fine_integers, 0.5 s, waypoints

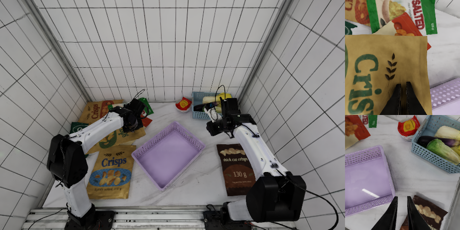R 376 -257 195, 49 24 -83, 43 -90 -1, 21. L 429 161 133, 44 17 -88, 36 -93 0, 6. Camera -54 -65 801, 65 0 -76, 0 -100 0
37602,-25652,19500,-28174,-6277,-8417,2117,42863,16075,13269,-29134,-5500,-7321,613

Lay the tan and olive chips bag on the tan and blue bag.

37599,-25649,19499,-28153,-6283,-8442,2110,39509,20530,14658,-25764,-12078,-6597,362
